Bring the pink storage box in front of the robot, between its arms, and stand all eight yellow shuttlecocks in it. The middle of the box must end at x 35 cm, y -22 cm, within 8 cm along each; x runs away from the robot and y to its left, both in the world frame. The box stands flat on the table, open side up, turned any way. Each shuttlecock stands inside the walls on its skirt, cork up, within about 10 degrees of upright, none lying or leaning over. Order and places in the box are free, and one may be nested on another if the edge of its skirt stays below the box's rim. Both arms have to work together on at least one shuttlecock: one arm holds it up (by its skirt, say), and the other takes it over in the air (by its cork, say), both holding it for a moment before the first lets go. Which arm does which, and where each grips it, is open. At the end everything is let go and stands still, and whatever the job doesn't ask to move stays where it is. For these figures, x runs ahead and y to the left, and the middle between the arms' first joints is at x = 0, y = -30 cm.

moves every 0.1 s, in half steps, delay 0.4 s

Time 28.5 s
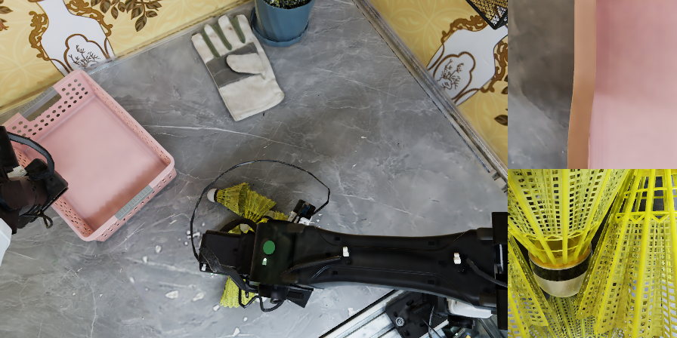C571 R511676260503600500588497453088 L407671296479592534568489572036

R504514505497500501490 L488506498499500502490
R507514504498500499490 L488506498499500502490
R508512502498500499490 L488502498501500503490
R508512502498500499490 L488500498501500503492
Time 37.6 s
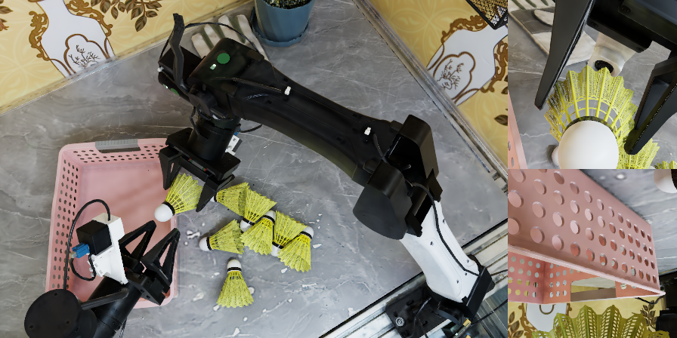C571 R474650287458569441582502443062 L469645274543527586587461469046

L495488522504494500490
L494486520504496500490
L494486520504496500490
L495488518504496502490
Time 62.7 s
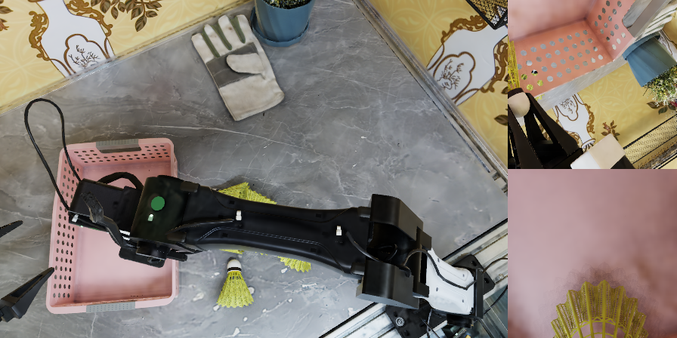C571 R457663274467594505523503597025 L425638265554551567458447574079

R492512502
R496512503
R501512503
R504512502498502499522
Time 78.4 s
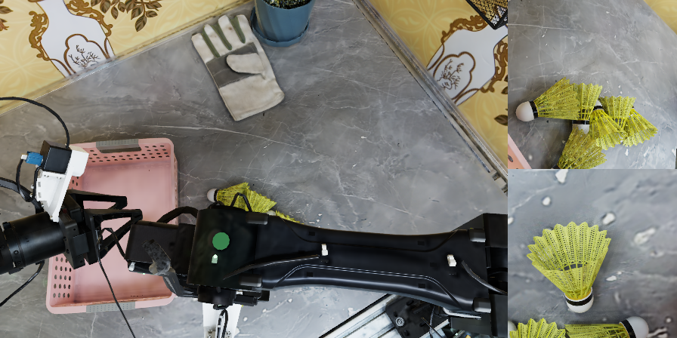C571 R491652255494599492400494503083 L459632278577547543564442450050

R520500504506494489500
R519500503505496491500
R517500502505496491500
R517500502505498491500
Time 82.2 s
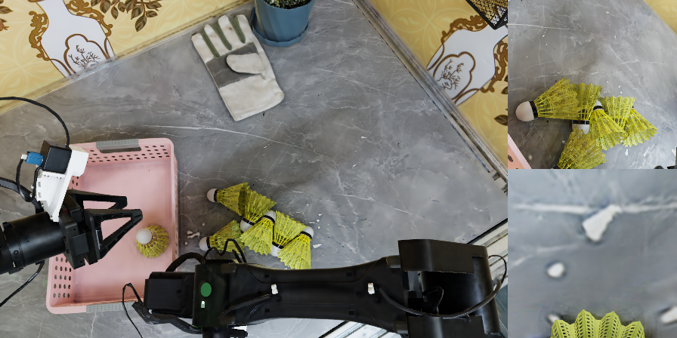C571 R493680250502600500400502493063 L459632278577547543564442450050

R500430500507522513500 L508496498
R499434502509536521500 L509496496499498497500
R500440504511544526500 L511494492
R501450507510548528500 L509492491502500496500
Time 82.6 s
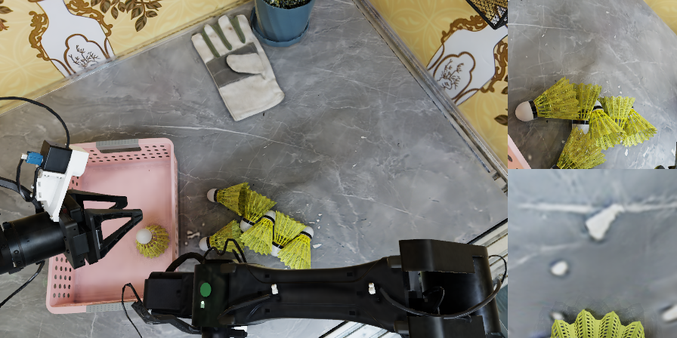C571 R493678250503600500400503494063 L459632278577547543564442450050

R493456510510550532500 L510492490
R484456512508552536500 L510490490502500496500
R482454513509552539500 L513486489
R481452515508552540500 L513482489505500496500
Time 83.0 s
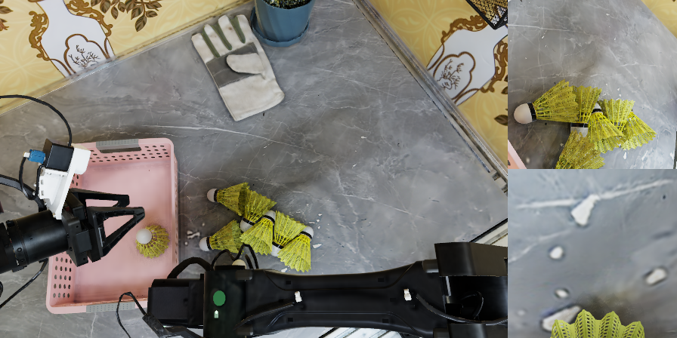C571 R495672249495600505401495512063 L460632279577547544564441451050

R479450514507552542500 L514482487505500496500
R480450516504552543500 L514480487505500496500
R479450518501554544500 L513478489505500496500
R479450518500552546500 L514478487506500494500
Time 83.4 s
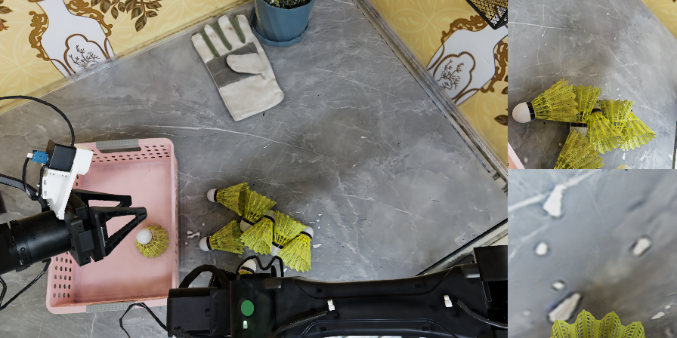C571 R496670250486598511407484532063 L461633279577547543564440452050

R479450518500552547500 L514478487506500494500
R479450518498552546500 L514478487506500494500
R476450519497552548500 L516476488506502494500
R475448521496550550500 L516476488506502494500
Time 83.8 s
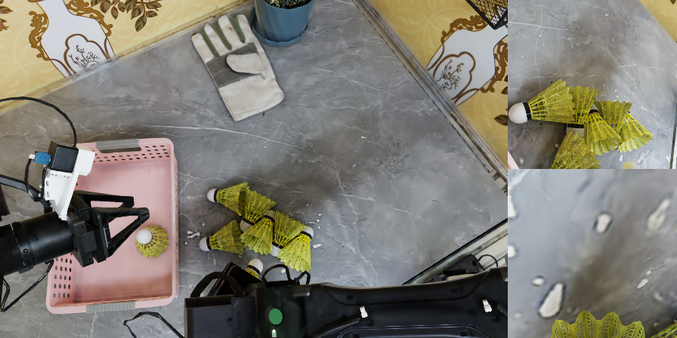C571 R496668251475595519422469555063 L461633279577547544564439453050

R479450523496550550500 L516478488506502494500
R479448523495548552500 L517478486506502494500
R476446523494548554500 L517476486506502494500
R476446523491548554500 L517476486506502494500
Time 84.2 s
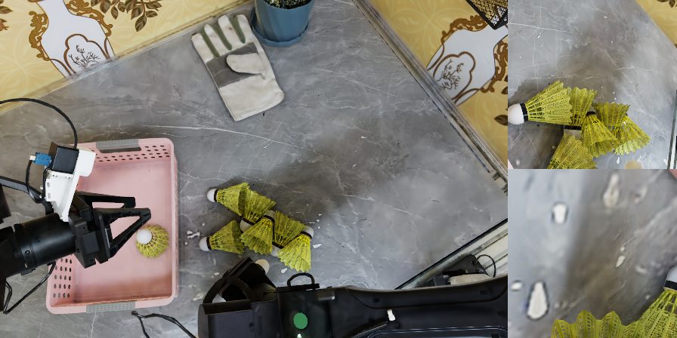C571 R497666253467591525440460569063 L462633278577546545564438454050

R476444523490548556500 L516476488506500492500
R476444523489548558500 L514478487506500492500
R476444523489546558500 L514478487506500494500
R475444525488546560500 L515476490506502494500
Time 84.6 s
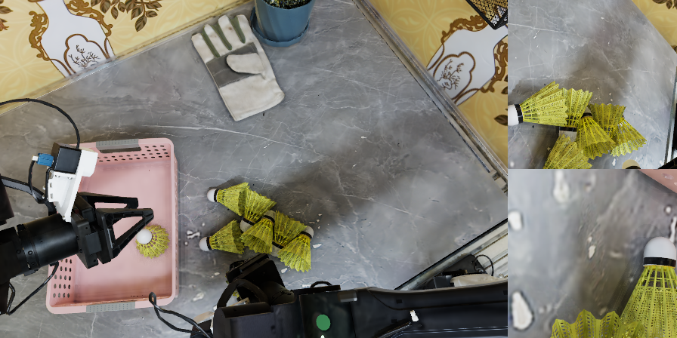C571 R497664255459586531464453581063 L463632278577545545563437454050

R475442525486546560500 L516476488506502494500
R475440525486544560500 L516478488506502494500
R476438523485544562500 L514478487506502494500
R478436524485542562500 L514476487507502495500
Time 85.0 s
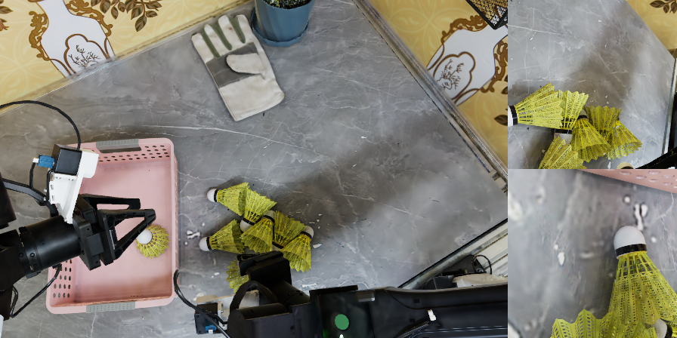C571 R498663258451579537491453588063 L464632278577544545563436455050

R480438525484542564500 L514476487508502493500
R480436525484542564500 L517478486506502492500
R480436525483542566500 L517478486506502494500
R480434525481540565500 L516478488506502494500
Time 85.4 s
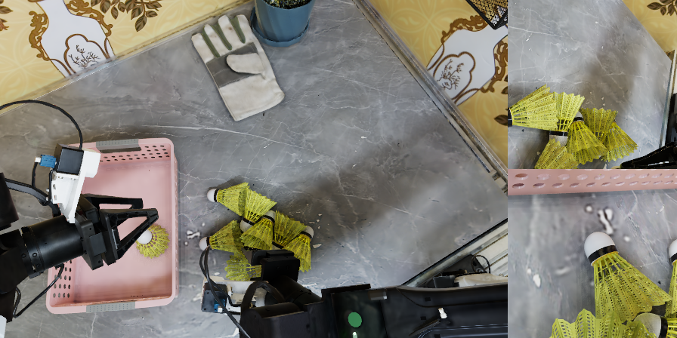C571 R498662260445571543518460590063 L465632278578543545562435456050

R482432525480540567500 L516478488507502495500
R482432525480540567500 L514478487507502495500
R484432525480540567500 L514478487506502494500
R484434525479538568500 L514476487506502494500
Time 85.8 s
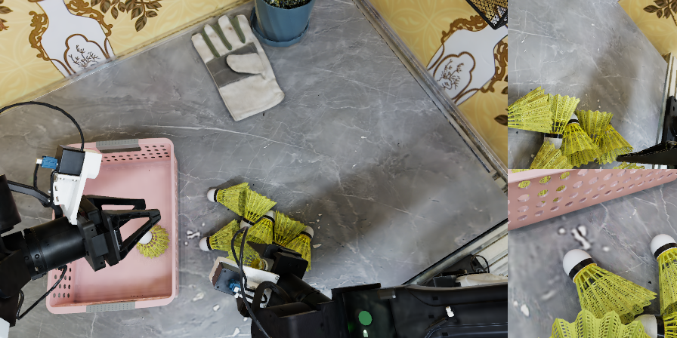C571 R498660263439563548541473587063 L466631277578542546561434456050

R486432526479536568500 L514478487506500494500
R489432526479536568500 L514478487507502495500
R488428527478536570500 L514478487507502495500
R488432523485528558500 L513478489507502495500
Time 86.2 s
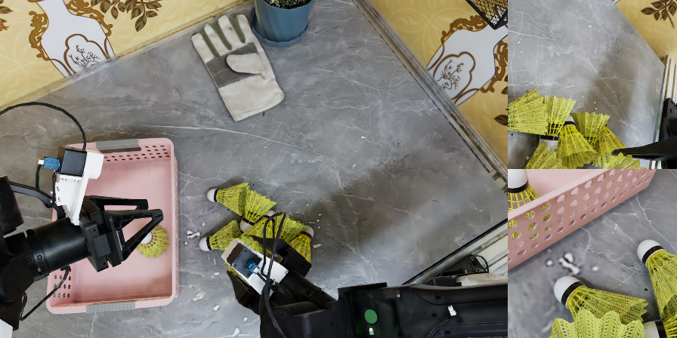C571 R497658266436554554560491580063 L467631277579541546560433457050

R490434522483526557500 L513480489507502495500
R492436523482528559500 L514478487507502495500
R495442522487524550500 L511478488507502495500
R496442525486526551500 L511478488507502495500
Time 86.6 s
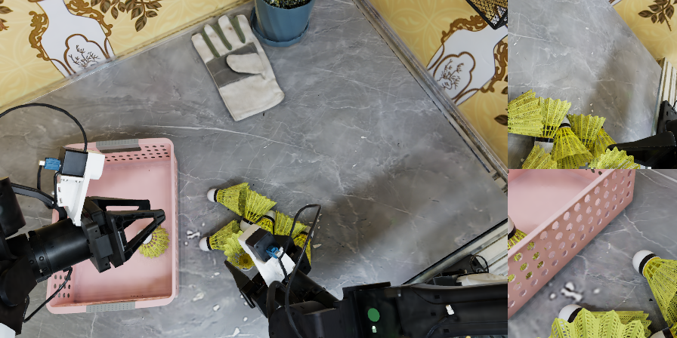C571 R497656268433544559571516569063 L468630277579540547560432457050

R497442528484526555500 L511478488507502495500
R497448523486522547500 L511480488506502497500
R497454519492518536500 L511480488506502497500
R496458516497512526500 L509480487508502498500
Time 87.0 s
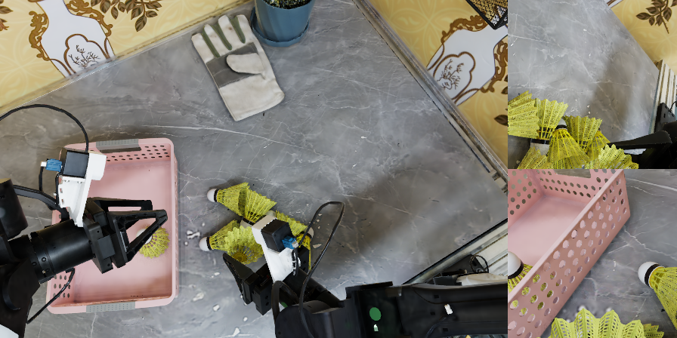C571 R497654269431538562572531562063 L469630277579539547559431458050

R497462514499510520500 L508482489508502498500
R497468514500508516500 L508482489508504498500
R497468514501508514500 L506484492505504498500
R498470512502508513500 L505490496
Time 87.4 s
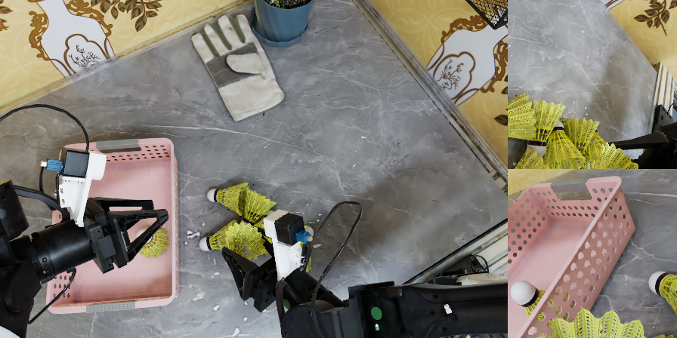C571 R497651270430532564571546554063 L469630277579539547559431458050

R499476511502506510500 L502496496
R499482506501504507500
R498488504
R497490501
